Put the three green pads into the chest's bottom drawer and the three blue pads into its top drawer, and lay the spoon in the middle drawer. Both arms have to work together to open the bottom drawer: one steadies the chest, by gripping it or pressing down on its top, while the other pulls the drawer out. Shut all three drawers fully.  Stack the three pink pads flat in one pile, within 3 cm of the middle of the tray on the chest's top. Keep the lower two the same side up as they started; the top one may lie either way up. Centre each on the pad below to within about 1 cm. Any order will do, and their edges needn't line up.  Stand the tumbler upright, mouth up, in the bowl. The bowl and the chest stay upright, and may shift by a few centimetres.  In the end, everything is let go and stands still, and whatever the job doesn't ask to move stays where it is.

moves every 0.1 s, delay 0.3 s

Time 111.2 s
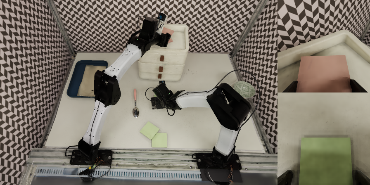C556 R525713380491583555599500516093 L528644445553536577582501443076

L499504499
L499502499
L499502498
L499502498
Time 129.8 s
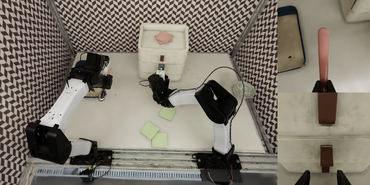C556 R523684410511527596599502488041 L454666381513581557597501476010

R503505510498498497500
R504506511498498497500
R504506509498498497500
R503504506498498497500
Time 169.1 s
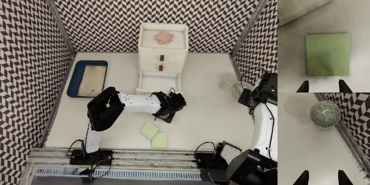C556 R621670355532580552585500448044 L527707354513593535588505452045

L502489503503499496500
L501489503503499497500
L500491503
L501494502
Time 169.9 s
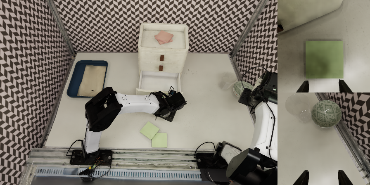C556 R620669354530580551586500449044 L529704355519591538589501455045

hold
L499500500499500501540
L499501500499500501540
L499500500499500501531
L500500500499500500510
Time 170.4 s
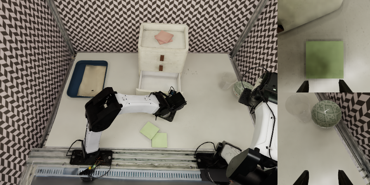C556 R620669354530580551586500449044 L529704355519590538589501455054

L500500500500500500505
hold
hold
hold
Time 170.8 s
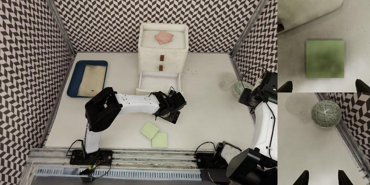C556 R620669354530580551586500449044 L529704355518591538589501455093

L504507504
L506513506500501499500
L508517507
L508521506
L505522505
L503521504
L501519504
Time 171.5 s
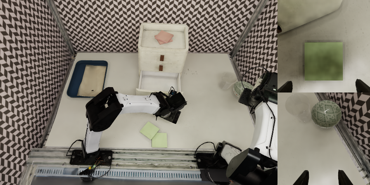C556 R620669354530580551586500449044 L530705356519590539589501455093

L499521503
L496524502498502503500
L495526501498502503500
L494524500498502504500
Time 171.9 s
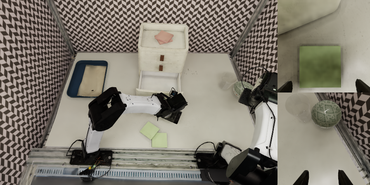C556 R620669354530580551586500449044 L532707357521589540589499455093

L494521500498501503500
L495517500498501503500
L495516500498501502500
L495517500498501503500
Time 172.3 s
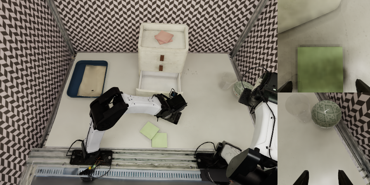C556 R620669354530580551586500449044 L532709357520590539589500454093

L495517500498501503500
L495515499498501503500
L497509499
L500503499
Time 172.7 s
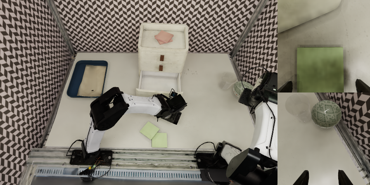C556 R620669354530580551586500449044 L532710357520590539589500454093

hold
hold
hold
hold
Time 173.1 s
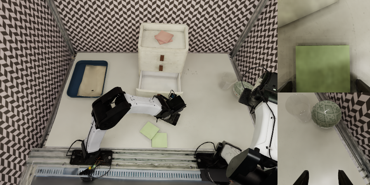C556 R620669355530580552586500449044 L531713357518591538589502454093

R500500500500500500540 L499500500500500500460
R500500500500500500540 L499500500500500500460
R500500500500500500531 L499500500500500500460
R500500500500500500510 L499500500500500500460
R500500500500500500505 L499500500500500500460
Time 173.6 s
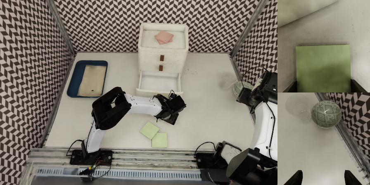C556 R620669355530580552586500449073 L531713357519591538588501453075

L499500500500500500460
hold
hold
R487504493497495501500 L496494499500499501490
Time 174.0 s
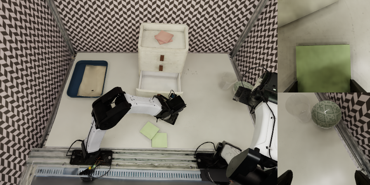C556 R620669355530580552586500449093 L531713357519591538588501453075

R475508485495491502500 L494487499500499502490
R466512478493489503500 L492482499500498503490
R457516474492486503500 L490469497503495502490
R454523472490485503500 L489457496507493500490
R459525474489487503500 L492452497509492498490
R460524476490489502500 L495444503511492495490
R461524477490490501500 L495443506511493494490
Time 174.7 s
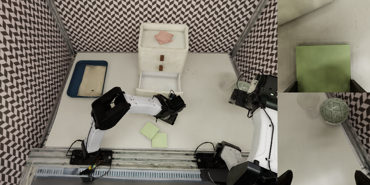C556 R612668351525580554591500459093 L529712356515591537589504454075

R467522479491492500500 L495449509509493495490
R469521480492493500500 L494450518509493494490
R468520483493492500500 L493451526509492494490
R467520484493491500500 L492453530509492493490
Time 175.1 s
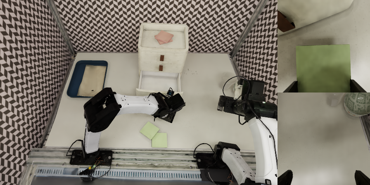C556 R597672347513583555597500477093 L525702356514589543591505459075

R467520485493491499500 L490455536508491494490
R468520486493492498500 L491458538508492495490
R468520487493491498500 L491460538508493495490
R468521488493492497500 L490465539506493497490
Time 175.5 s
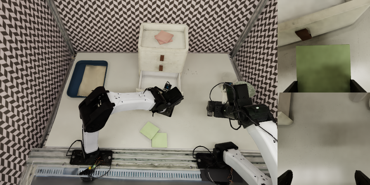C556 R582674345502584554600502494093 L522695363514587547594504466075

R468520490493491497500 L489470540505493498490
R467519491494490497500 L491473540504493499490
R466518493495490497500 L491483541502493500490
R464517494496489497500 L490491539500493501490
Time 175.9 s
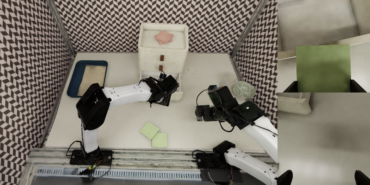C556 R568678342492587549599502512093 L518688375512585551597502474075

R464516495497489497500 L490494538499494501490
R463515496498489498500 L493496531499495500490
R461512497499488499500 L496497525499496499490
R458511498499487499500 L498500520499496499490
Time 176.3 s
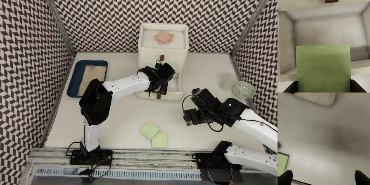C556 R555683340488590541596501527093 L514686389506585552598503483075

R456510497498486499500 L501497513
R455511496498485500500 L503493508
R458511494497485499500 L504489504
R459513492497484498500 L505487504
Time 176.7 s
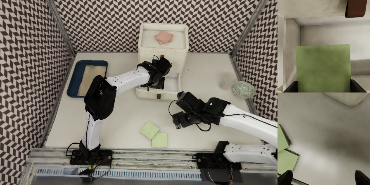C556 R542687340485592536592500539093 L512690395503587550599504488075

R458515490497483498500 L506487504502500498490
R460515490497483498500 L505489504
R462517489497483497500 L503494502
R465516489497484497500
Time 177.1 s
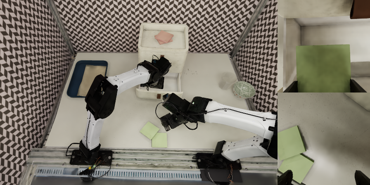C556 R530691339481593532586501550093 L512689396503587549599504488075

R469516488498485497500 L500502499
R475514489498487497500
R486509491499491498500
R490509492499492497500
